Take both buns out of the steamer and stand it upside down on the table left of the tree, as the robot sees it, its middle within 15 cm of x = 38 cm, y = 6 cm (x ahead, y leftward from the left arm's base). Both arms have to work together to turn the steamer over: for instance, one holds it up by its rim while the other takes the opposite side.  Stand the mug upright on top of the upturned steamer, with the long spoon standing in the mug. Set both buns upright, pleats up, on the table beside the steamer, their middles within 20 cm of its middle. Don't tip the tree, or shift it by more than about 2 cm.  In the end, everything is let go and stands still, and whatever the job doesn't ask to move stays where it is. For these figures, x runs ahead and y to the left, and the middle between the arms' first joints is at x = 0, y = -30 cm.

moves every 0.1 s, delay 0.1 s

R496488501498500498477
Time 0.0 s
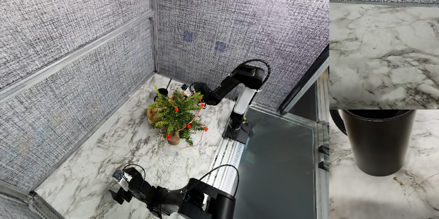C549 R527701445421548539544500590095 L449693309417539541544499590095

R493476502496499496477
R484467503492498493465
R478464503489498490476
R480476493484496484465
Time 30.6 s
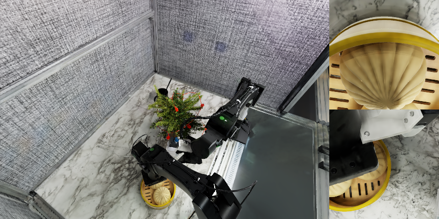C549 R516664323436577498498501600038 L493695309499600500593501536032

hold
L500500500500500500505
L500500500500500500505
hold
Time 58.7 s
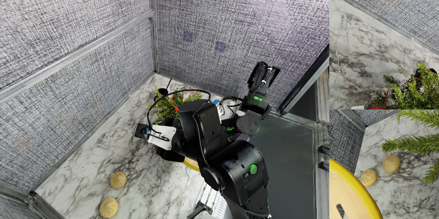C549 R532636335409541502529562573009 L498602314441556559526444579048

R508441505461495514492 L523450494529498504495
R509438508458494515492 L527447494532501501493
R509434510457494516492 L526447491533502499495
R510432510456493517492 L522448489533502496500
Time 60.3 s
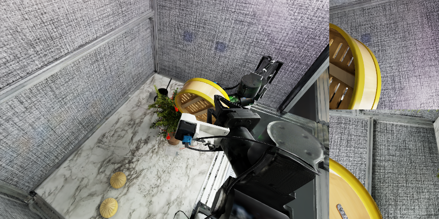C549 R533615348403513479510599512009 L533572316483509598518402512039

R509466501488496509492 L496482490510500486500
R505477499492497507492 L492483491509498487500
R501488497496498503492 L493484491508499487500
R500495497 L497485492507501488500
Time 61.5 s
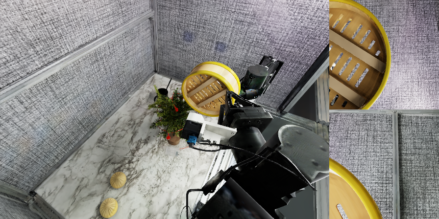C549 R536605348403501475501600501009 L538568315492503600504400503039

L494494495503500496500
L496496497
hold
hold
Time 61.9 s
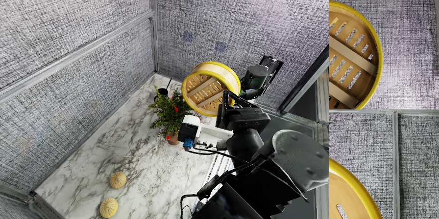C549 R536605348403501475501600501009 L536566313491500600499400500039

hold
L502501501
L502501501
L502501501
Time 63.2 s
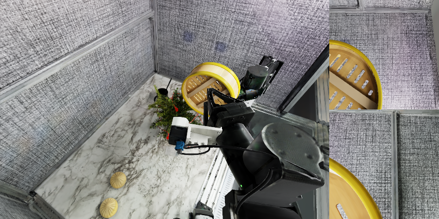C549 R536606348403502474502600501009 L527567317475501597500400501039

L519499543501517500500
L514494527503512501500
L510491518505507501500
L508488512506504501500
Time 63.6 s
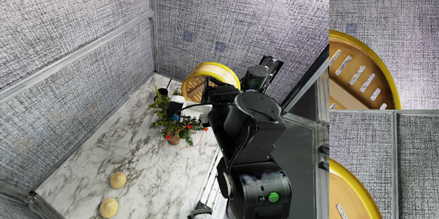C549 R536606348403502474502600501009 L530570332488506599499400506039

L506489511505502501500
L505492513504501501500
L504494513
L503494511503499501500
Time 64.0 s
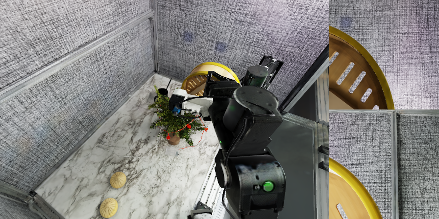C549 R536606348403502474502600501009 L532569335492504600499400504039

L501493508503498501500
L500493507503498501500
L501493507503498501500
L501493505503498501500
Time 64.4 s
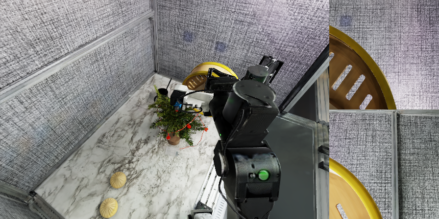C549 R536606348403502474502600501009 L533569339492504600500400504039

L500492502503498501474
L499492499503499501474
L499492499503499501486
L500496499
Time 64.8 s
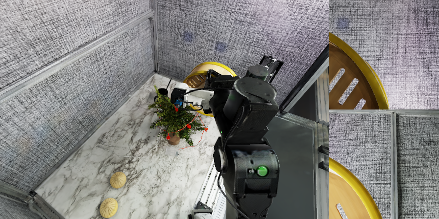C549 R536606349403502475502600501009 L533568340491502600500400502013

L502496499
L500496499
L501497498501500501488
L501497498501500501488
L500500499500500499492
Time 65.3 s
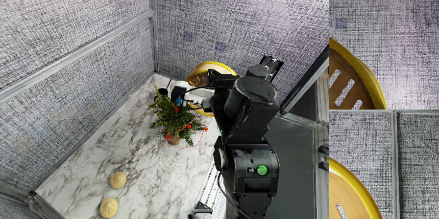C549 R536606348404502473502600499009 L533567340491501600503400501009

R498501502503502501492 L500503500499500496493
R498501502504502501492 L500504500499500495494
R498501502504502501492 L499504500499500495494
R498501502504502501492 L499504501499500495494
R498501502503502501492 L500504501499500495494
R498501502503502501492 L500504501499500495494
R498501502503502501492 L500504501499500496494
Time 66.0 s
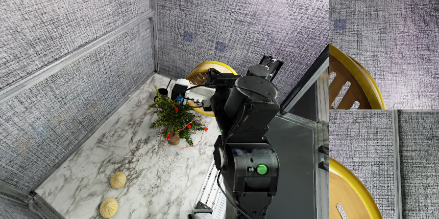C549 R536605348404501473502600498009 L533566341491500600505400501008

R498501502503502501492 L500505501499500496494
R498502502503502501492 L500505501499500496494
R498502502503502500492 L500504502498500496494
R499501502 L500504502498500496494
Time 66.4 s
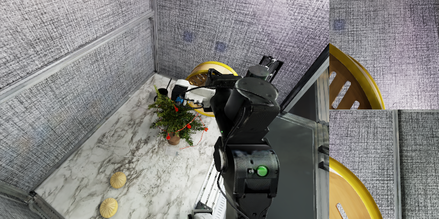C549 R536605347404501473502600499009 L533566340491500600504400500008

R499502502 L500502500499500497494
R499502502 L500502500499500497493
R499502502 L500502500
R499502502 L500502500
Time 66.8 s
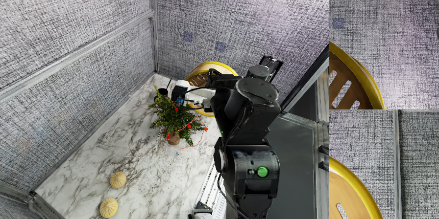C549 R536605347404501473501600499009 L534566340491500600502400500008

R499502502 L500502500
R499502502
R499502502 L499502501
R499502502
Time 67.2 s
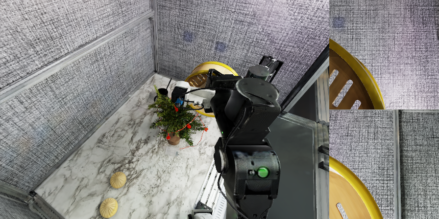C549 R536605347404501473501600500009 L534566340491500600501400500009

R500502502
R499502502
R499502502 L501502501
R500502502 L501502501
R500502502
R499502501 L499502501
R499502501 L499502501
R499502501
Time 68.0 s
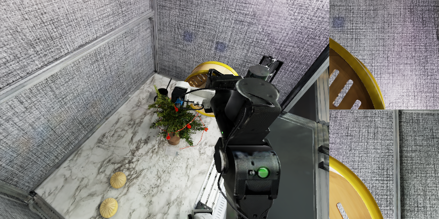C549 R536605347404501473501600501009 L534566340491500600500400500009

R499503501 L501502501
R499503501 L501502501
R499503501 L500502501
R499501500500500500518 L500501501
R499500499500500500518
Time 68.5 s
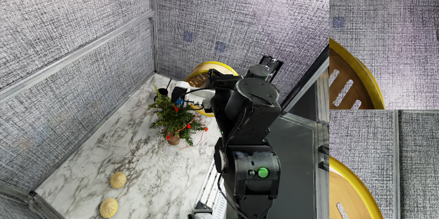C549 R536605348404501474501600502010 L533567340490500600499400500008

R510499507498499500514 L498500491500501503494
R525495509490494499500 L493489477504501510494
R532485517485492502500 L490490463504500513494
R535479525483493503500 L488492452503498518494
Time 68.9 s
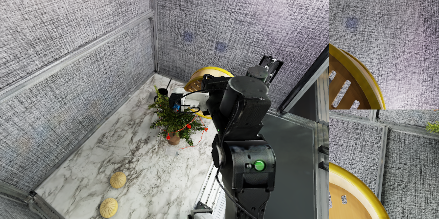C549 R536607354401504483501598517026 L531573341489510599489401509007

R530485520485491502500 L491487452505498520494
R517494515491492501500 L492488458504498524494
R507497514495494500500 L492495465502498527494
R502496514497495501500 L491500470499498529494
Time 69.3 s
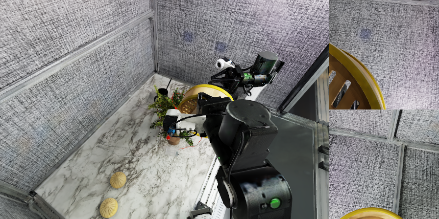C549 R545597370401494491493599514026 L526578327483515597491401514007

R498497514498495501500 L490506478496498530494
R497493515499495503500 L490507483495500532494
R497492509497493503500 L492504487496501531494
R495493507498492504500 L490506490495502532494
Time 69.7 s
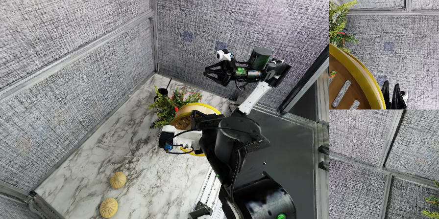C549 R542597384400494507496596528026 L522589321475527593499404527007

R493494508499492504500 L490507492494504533494
R493495504497491504500 L489502494495504532494
R490498503497491504505 L489503495494505532494
R486501503498491503505 L489504497494506532494
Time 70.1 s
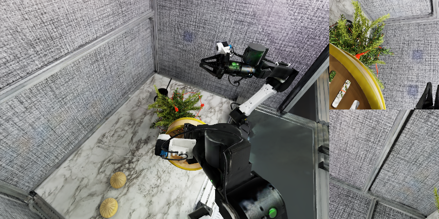C549 R540596396402493520501592539026 L519599319471537588506409540007

R484503501497490503500 L488504497494506531494
R480509502498491502508 L486504497493506531494
R477514501499490501508 L484504498493507532494
R476515503499490501500 L483505498492508531494
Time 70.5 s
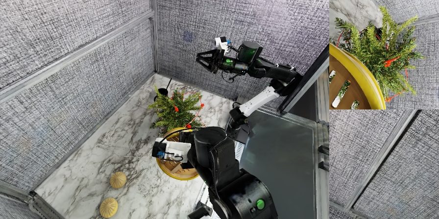C549 R536596408405492531509586550035 L515611318468548582516417554007

R476516505498490501508 L482507499492509531494
R476516505498489502508 L481507500491510531494
R477516505498489502505 L481508501491511531494
R477517505498488502508 L480507503491512530494
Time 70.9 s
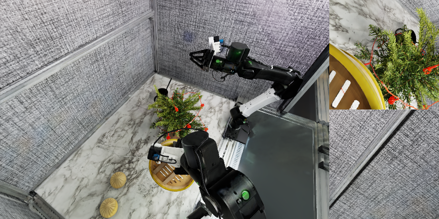C549 R531602420409495541522578558045 L511624316465558573522429567007

R476518505498488502508 L477508505491513530494
R477519505497487503505 L476507506491514530494
R478519504497487503509 L474508507491515530494
R478521504497487503508 L474508507491516530494
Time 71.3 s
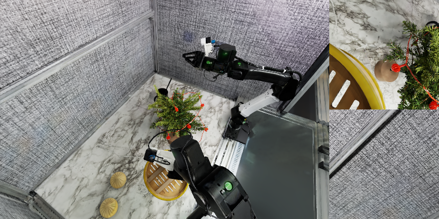C549 R526610431412499548534569564055 L507637315465568564529442577007

R479521503497486503500 L472508508491516529494
R479524503497486503508 L471510507491517528494
R480525502497486502508 L469510507491517528494
R480526500497485503500 L468512506491517527494
